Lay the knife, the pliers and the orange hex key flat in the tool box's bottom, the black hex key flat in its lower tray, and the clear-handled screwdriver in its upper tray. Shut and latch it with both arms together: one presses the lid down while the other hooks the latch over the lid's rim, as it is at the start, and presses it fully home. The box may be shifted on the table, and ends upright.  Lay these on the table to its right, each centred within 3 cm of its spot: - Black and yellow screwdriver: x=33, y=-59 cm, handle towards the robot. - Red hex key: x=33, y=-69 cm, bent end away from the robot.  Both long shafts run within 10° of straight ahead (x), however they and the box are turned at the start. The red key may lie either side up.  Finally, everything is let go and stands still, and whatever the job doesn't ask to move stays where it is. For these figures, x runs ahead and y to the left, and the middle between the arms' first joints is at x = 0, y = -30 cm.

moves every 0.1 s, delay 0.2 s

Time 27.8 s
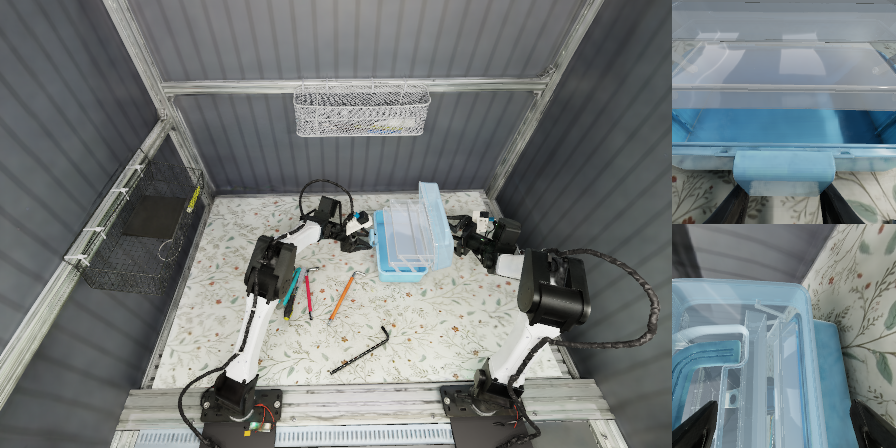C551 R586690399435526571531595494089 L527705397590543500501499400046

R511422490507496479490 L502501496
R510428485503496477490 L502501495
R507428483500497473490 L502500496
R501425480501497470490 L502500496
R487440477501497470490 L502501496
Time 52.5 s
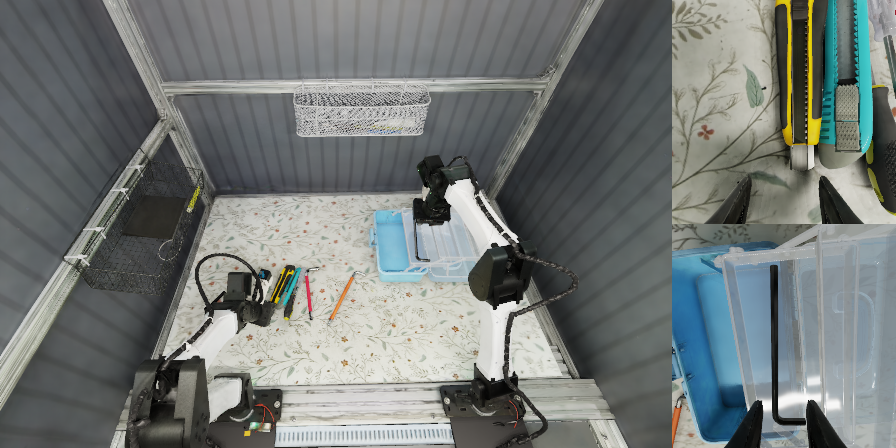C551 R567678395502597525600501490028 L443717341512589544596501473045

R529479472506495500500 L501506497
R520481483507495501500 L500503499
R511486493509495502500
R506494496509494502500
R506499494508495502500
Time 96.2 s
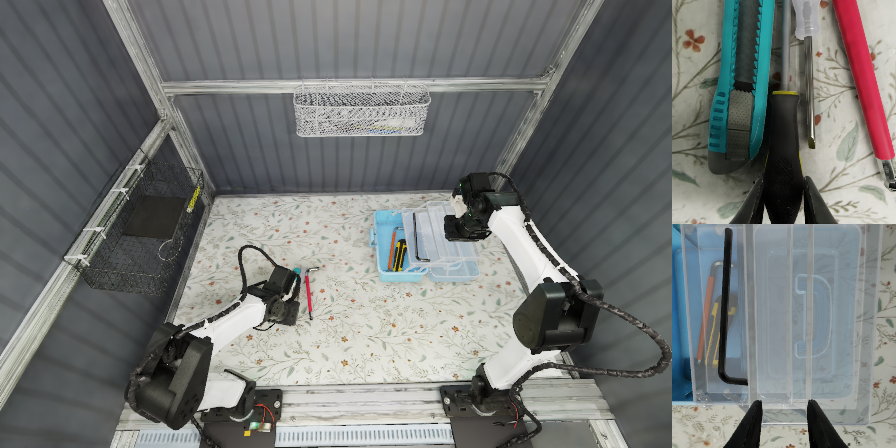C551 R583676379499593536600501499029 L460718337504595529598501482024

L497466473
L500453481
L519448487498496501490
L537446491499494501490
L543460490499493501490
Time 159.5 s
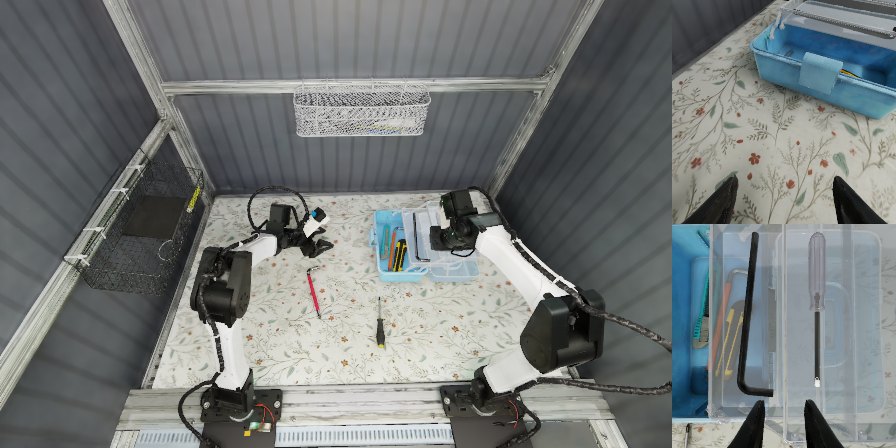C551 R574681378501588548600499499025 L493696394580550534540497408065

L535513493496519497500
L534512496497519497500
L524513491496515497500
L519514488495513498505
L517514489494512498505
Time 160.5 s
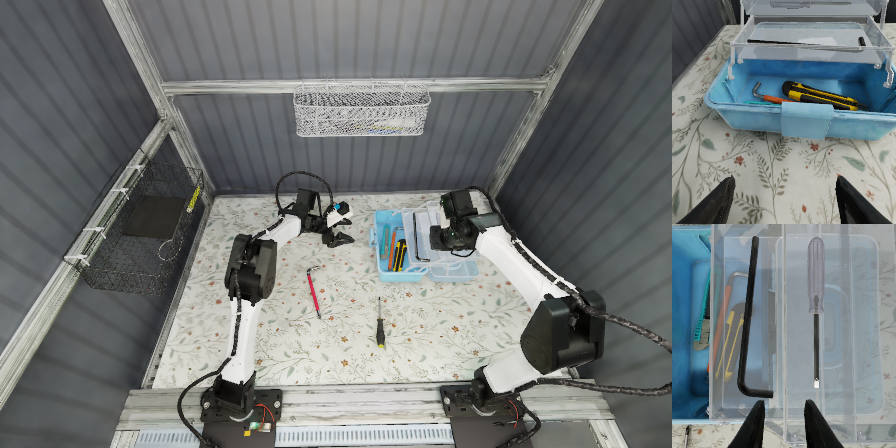C551 R574680378501588548600499499025 L512697400589545510510502401069

L512513489494508498500
L512512489494508498500
L509512489493507499500
L506513488493505499500
L504513487493504499500
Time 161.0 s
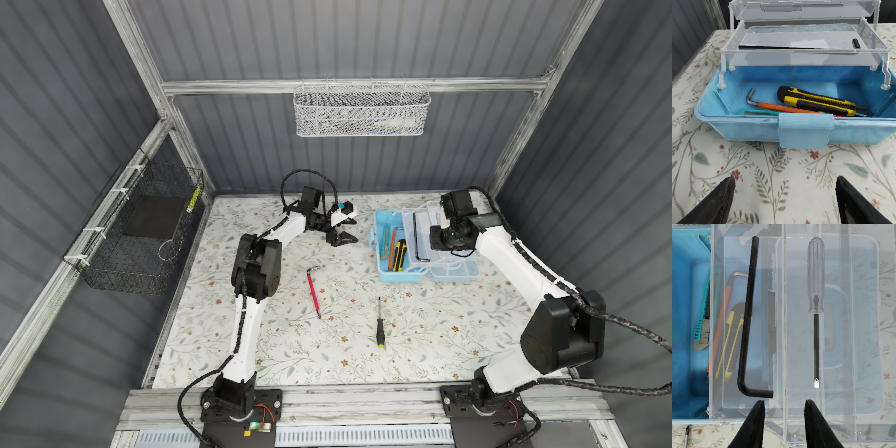C551 R574680378501588548600499499025 L515697401590544506505503400069

L504513487493504499500
L504513487493504499500
L504513487493504499500
L504512489494503499500
L502509493495502499500
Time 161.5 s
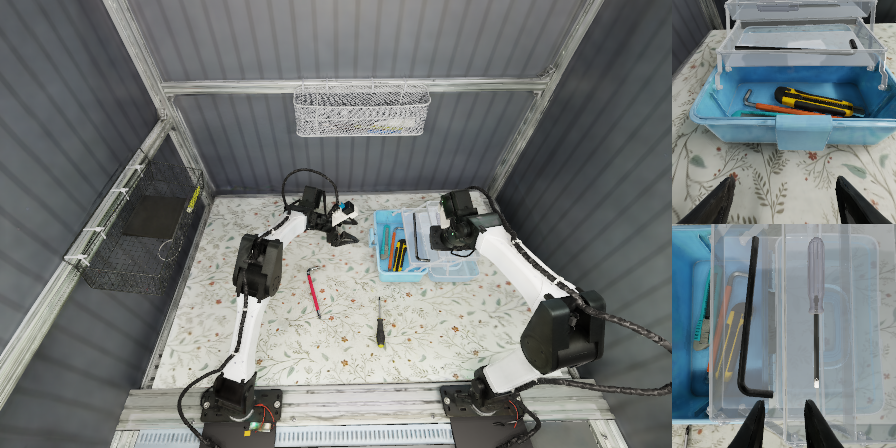C551 R574680378501588548600499499025 L516698400590544503503502400069

L501505496497501499500
L499503498
hold
hold
hold
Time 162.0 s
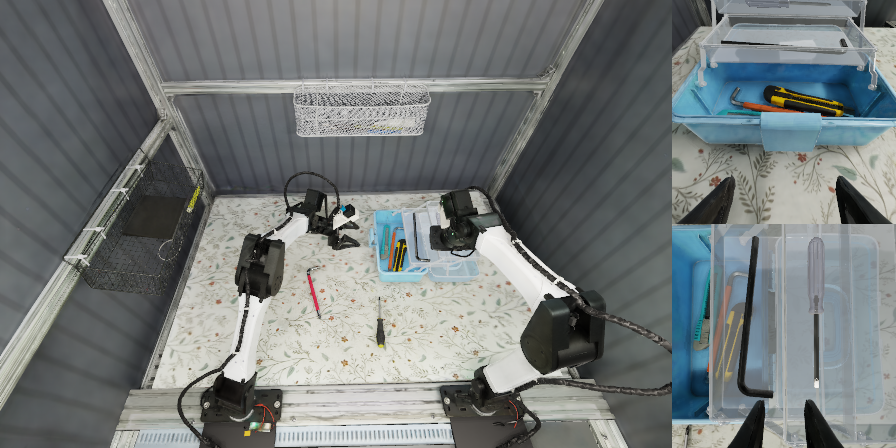C551 R574680378501588548600499499025 L517700398590543499500497400069

hold
hold
hold
hold
hold
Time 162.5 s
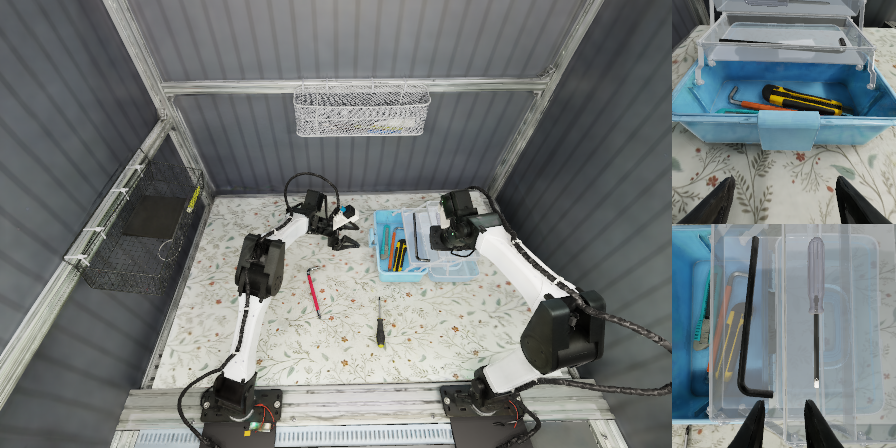C551 R574680378501588548600499499025 L517700398590543499500496400069

hold
R499508500 L507502501
R499516500 L513505500
R499514500 L512505500
R499513503 L516508499
R499510505 L516508500
R499511505 L515508501
R499508505 L511507502
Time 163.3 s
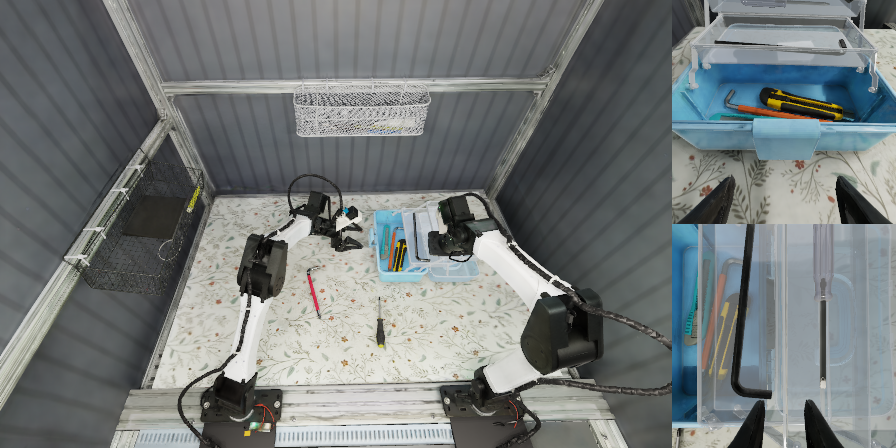C551 R574687377502588547600499499025 L520701397591542498499496400069

R499502506 L509506503
R499500505 L509506504501498502500
R499500504 L510507504501498502500
R500500503 L511507503502498502500
R500500503 L512506503502498502500
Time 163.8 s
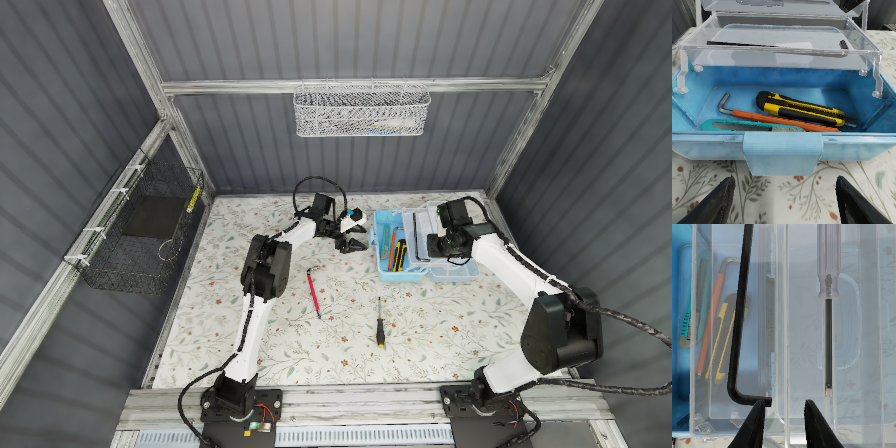C551 R574688377501588548600499499025 L523703396591541497499495400069

R500501502 L509503504502498502500
L506503504502498502500
L503503505502498502500
L502502505502498502500
L502501505502498502500
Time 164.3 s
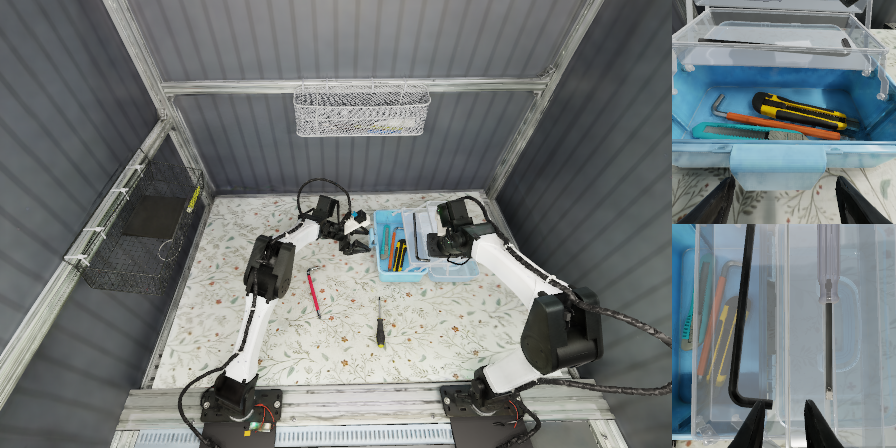C551 R574688378501587549600499499025 L526704396591541497499495400069

L502501505502498502500
L502501505
L502500504
L502498503
L502496502
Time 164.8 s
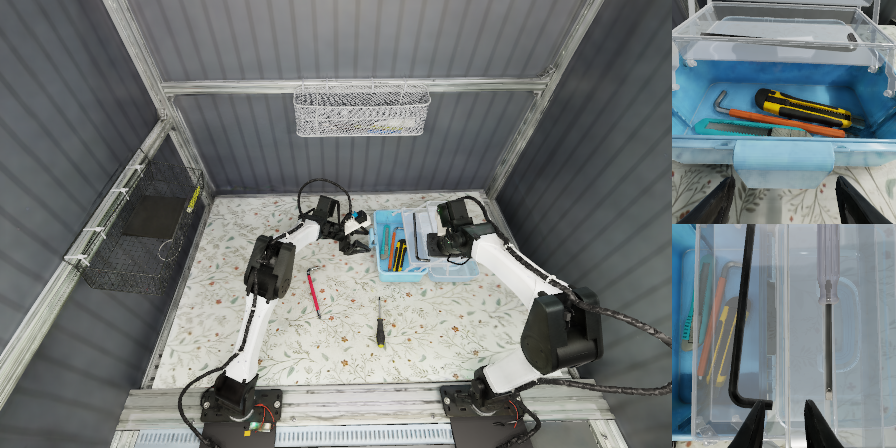C551 R574688378501587549600499499025 L526706396590543498500495400069

L501494502
L501495501
L501496501
L500497500
L500498500
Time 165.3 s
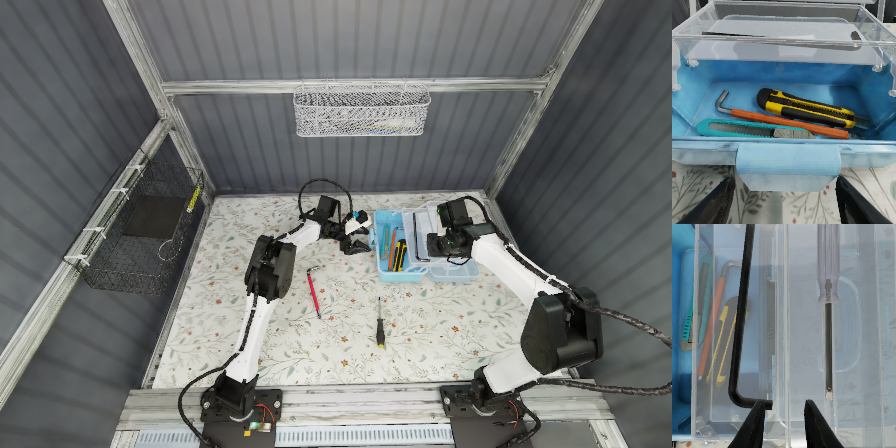C551 R574688378501587549600499499025 L526706397590544499501497400069

hold
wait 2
R500500500500500500495 L500499499500501500495
R500500500500500500495 L500499499500501500495
R500500500500500500490 L500499499500501500490
R500500500500500500490 L500501498499500500490
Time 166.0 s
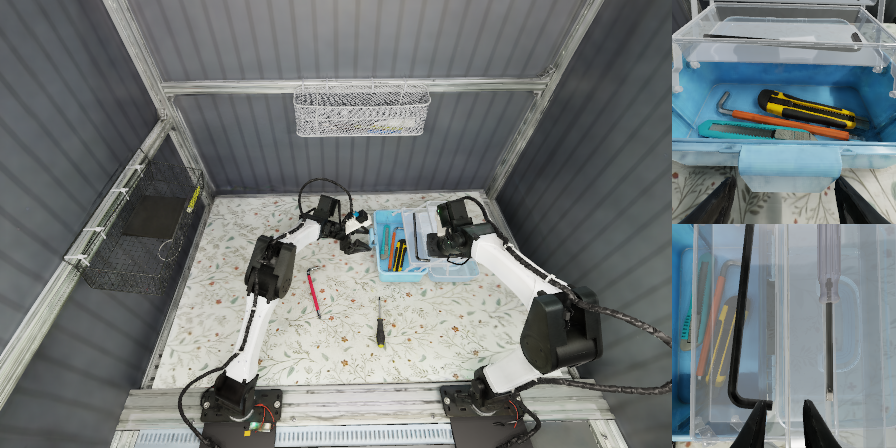C551 R574689378501587548600499499022 L526705397590543499501497400067

R500500500500500500491 L499502498499500500490
R500500500500500500494 L499502498499500500490
R500500500500500500495 L499502498499500500490
R500500500500500500495 L499502499500500500490
L499502500500500500490
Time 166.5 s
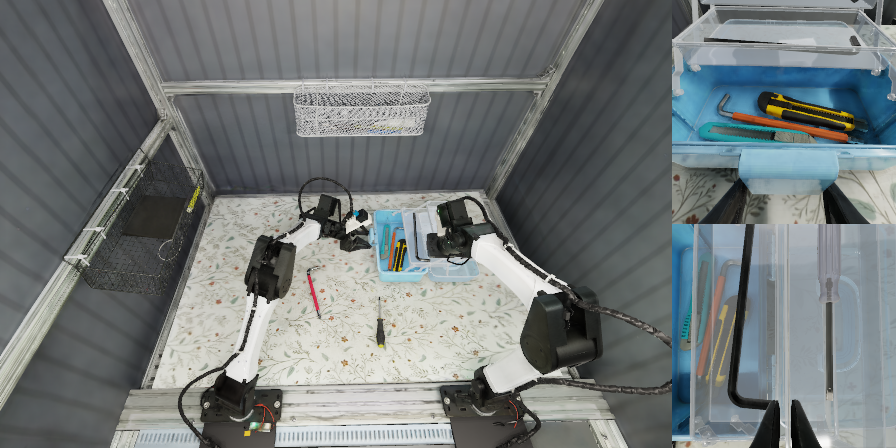C551 R574689378502587549600499499004 L527705397590543499500497400049

L499502500500500500495
L499502500500500500495
L499502500500500500495
R488492500499499501505 L499502500500500500505
R478485500
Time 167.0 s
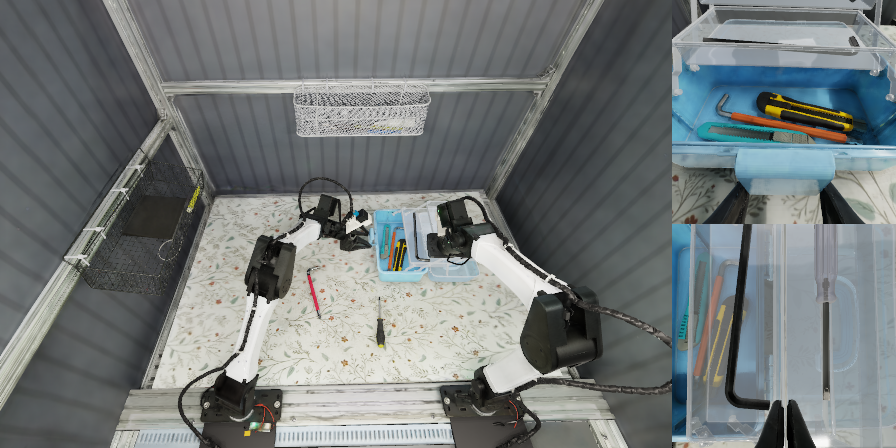C551 R574689378502587549600498498002 L527705397590543499500497400047

R467481501
R458478501500500503500
R455481501501499503500
R454486500 L503499499
R456493500 L503499499
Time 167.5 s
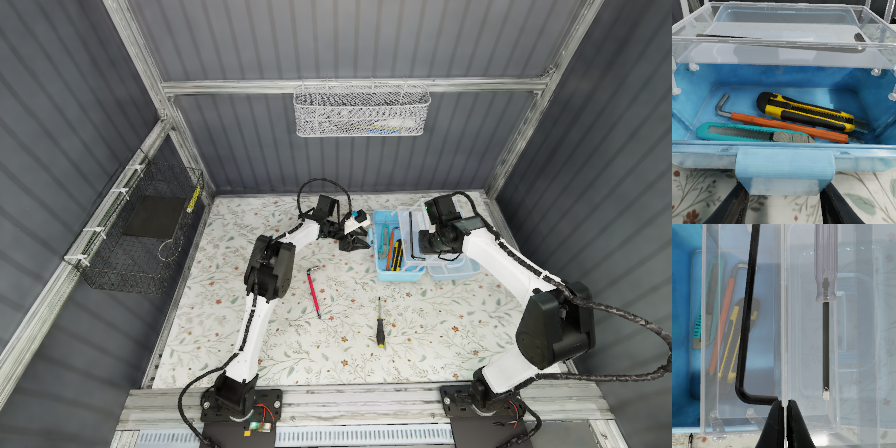C551 R567685378504588548600496498001 L526705397590543499500497400047

R460498500 L503499499
R465502500 L503499499
R475503500 L503499499
R479505500 L502499499
R481506500 L502499499
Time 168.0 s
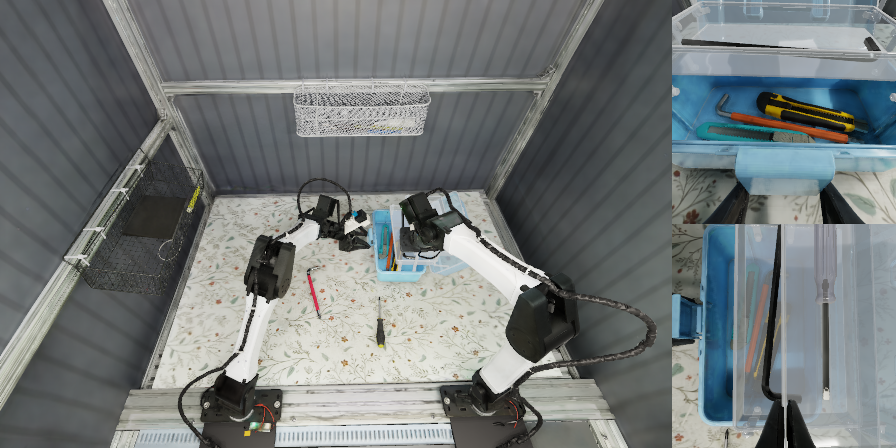C551 R554682378504587549600496498001 L526705397590543499500497400047

R481507500 L502499500
R481508500498500503500 L502499500
R482508500498500502500 L502499500
R483509500498500502500 L502499500
R484509500498500502500 L502499500
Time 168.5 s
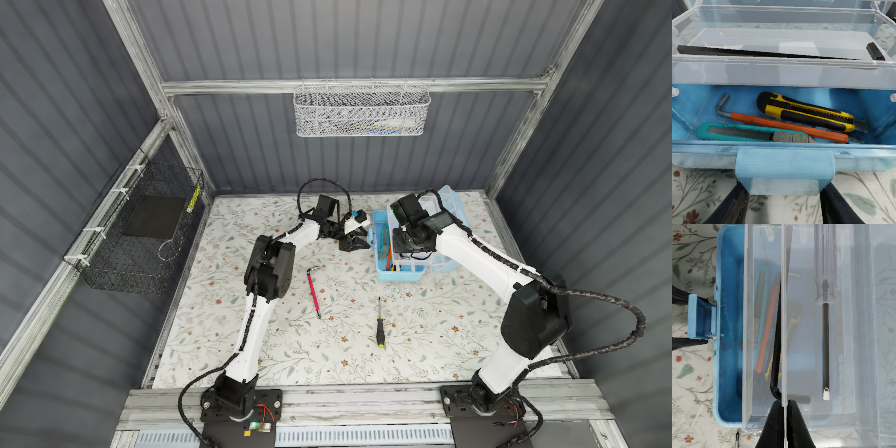C551 R549683378504587550600496498001 L526705397590543499500497400047

R487508500498500502500 L502499500
R490507499498500502500 L501498500
R493505499498500502500 L501498500
R495505499498500502500 L500498500
R495504499498500502500 L500498500
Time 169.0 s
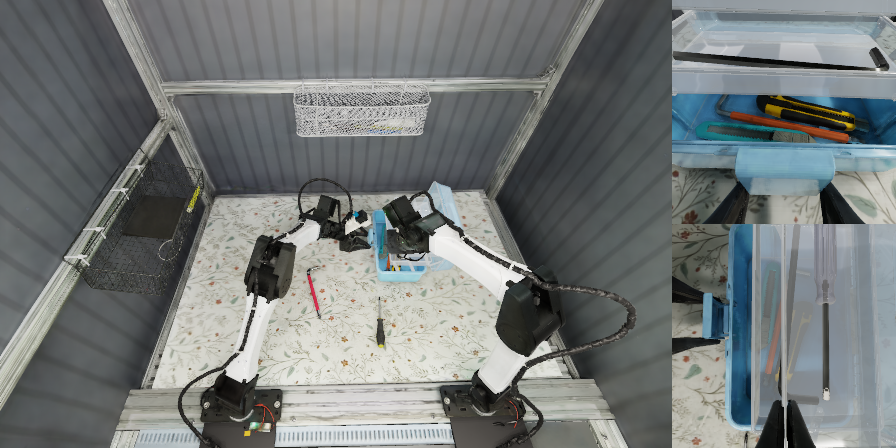C551 R546684378504587550600496499001 L526706397590544499501497400047

R495504499498500502500 L500498500
R496504499498500502500 L500498500
R497503499 L500498500
R498503499 L500498500
R499502499
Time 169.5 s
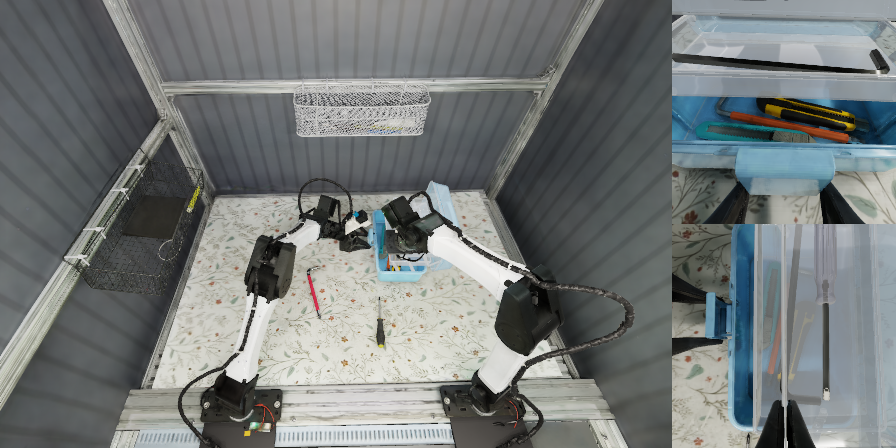C551 R545685379503587550600497499001 L526706397590544499501497400047

hold
hold
R501501499
R501500499
R501500498
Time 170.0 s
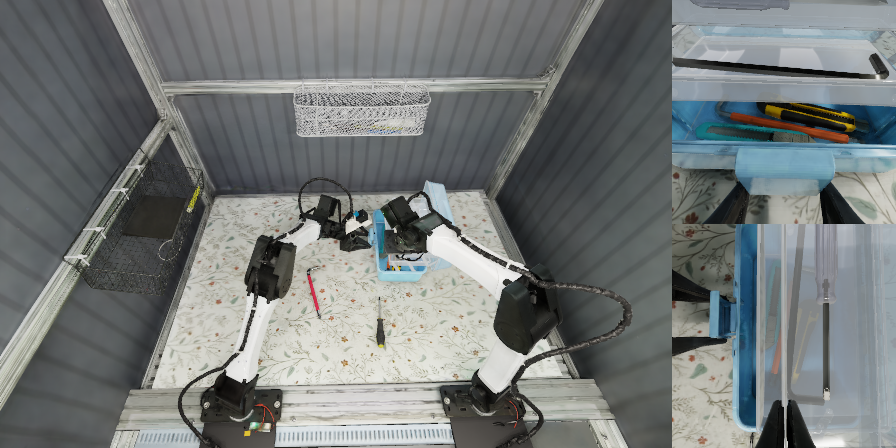C551 R544685379502587549600498499001 L526705397590544499501497400047

R501500498
hold
R501500498499500500517
R501500498499500500517
R502498500500500499511
R504494504503500498500 L499498499
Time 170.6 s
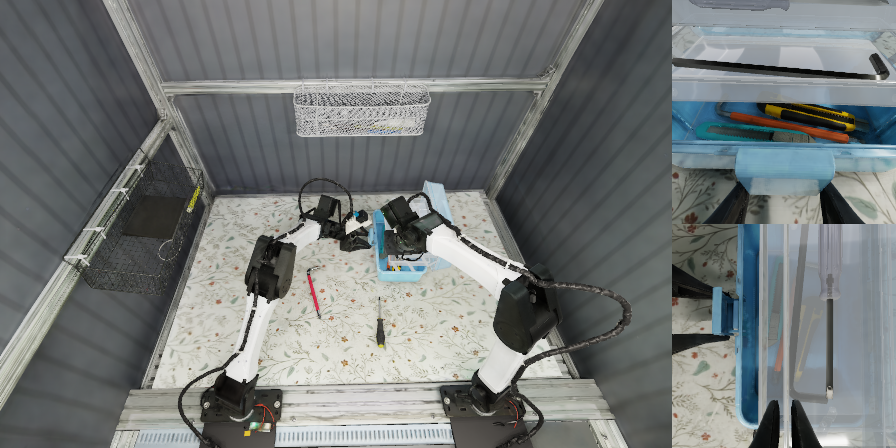C551 R543686378500588547600500499012 L526706397590544499501497400047

R504492505504500498500 L500498499
R504492505504500498500 L500498499
R502477505504501499500
R500462505504501500500
R502444507505502508509
R507438506505503514509
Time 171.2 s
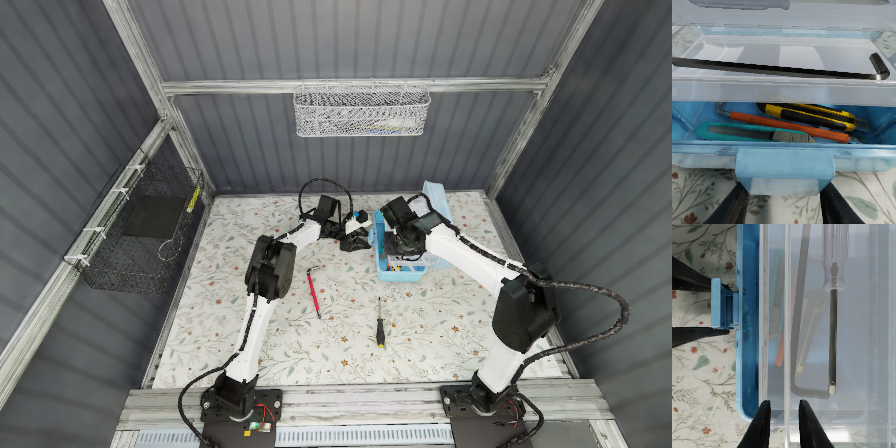C551 R543685377500589546600500499017 L526706397590544499501497400047

R512440501503503520513
R514437500503504524509
R516442500504503527514
R519449500504502528510
R526466500504501527515
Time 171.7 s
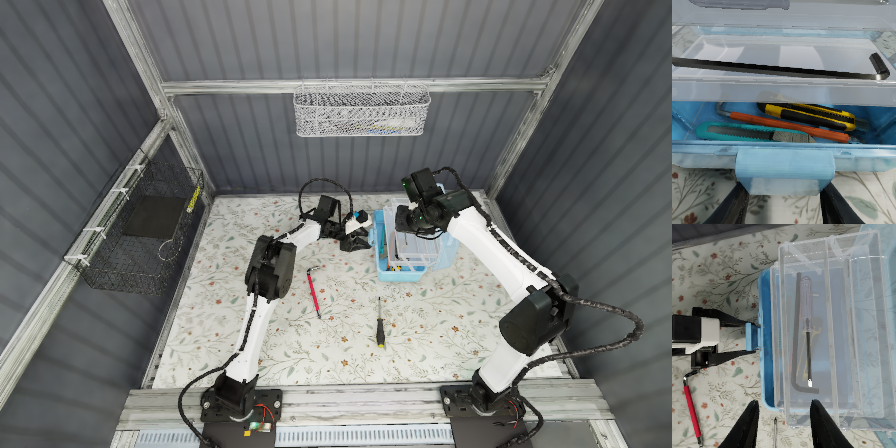C551 R547662382487584552598519494036 L526706397590544499501497400047

R529474503504500526510
R520482502505498522505
R519488505506496521510
R520491507507496521510
R523490508508495520506
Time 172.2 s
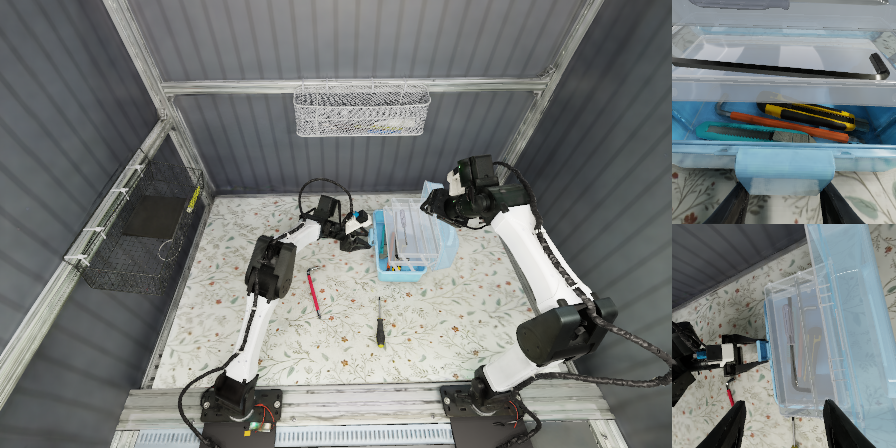C551 R563653384470577557588545485054 L526706397590544499501497400047

R528488509510496520511
R527486509511495520511
R525486508512495519505
R526489509512495520509
R526495510512495521509
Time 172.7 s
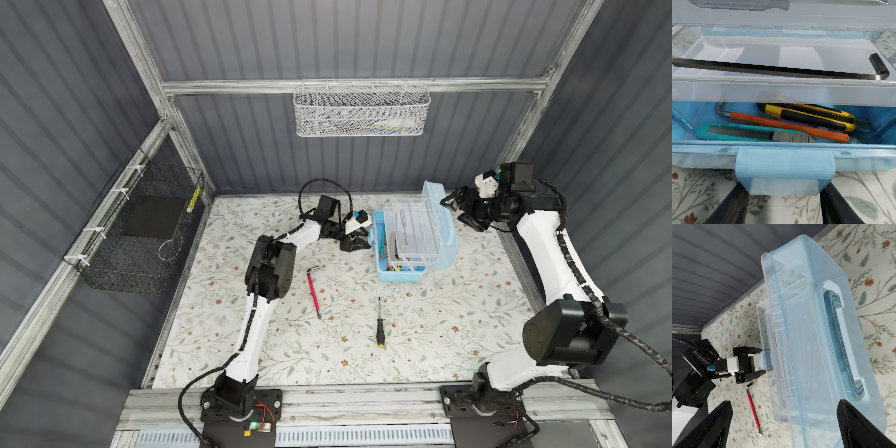C551 R579654387456567560574565482071 L526706397590543499501497400047

R519498510511494519505
R514510512510495520506
R510520514510495523506
R505516511509496519500
R501518513509497518500
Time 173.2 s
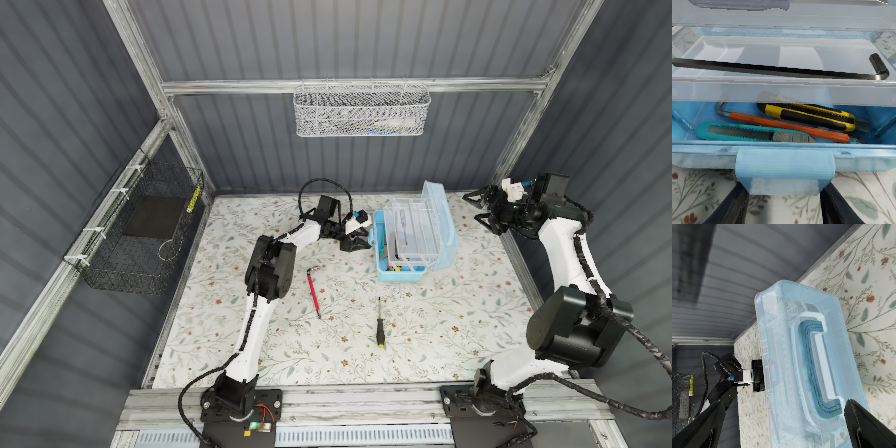C551 R592656390445551567557581485083 L526706397590543499501497400047

R498518514511498518500
R496522513511498518500
R496529513510499518500
R496527514511499518500
R496523513512499517500
